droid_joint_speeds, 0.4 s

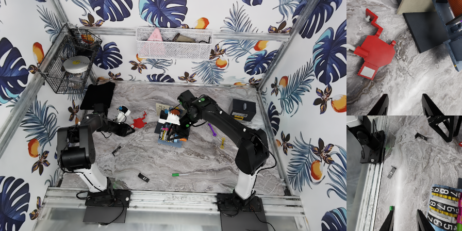R joints 39 107 97 -67 -43 -43, 241 30 204, -29 65 -71, 94 6 -34, 30. L joints 10 99 56 -34 44 33, 340 249 75, 28 -65 -70, -54 -71 45, 44. Camera -144 17 936, 56 0 -83, 3 -100 2

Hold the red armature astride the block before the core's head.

[0.00, 0.00, 0.00, -0.02, 0.01, -0.01, 0.67, 0.01, 0.09, 0.12, 0.06, -0.15, 0.52, 0.53]
